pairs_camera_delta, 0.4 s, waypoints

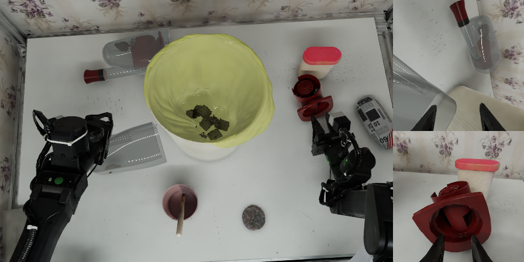R 339 -34 976, -21 -86 47, 97 -23 1, 33. L -222 -14 877, 15 -49 86, 28 -81 -51, 50. Camera 1013, -3 -26 -97

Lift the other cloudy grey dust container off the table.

R: position x=+0 y=+0 z=+0 grip=+1 | L: position x=-47 y=-112 z=+51 rotation rx=+12.3 ry=+12.6 rz=-10.3 grip=+6
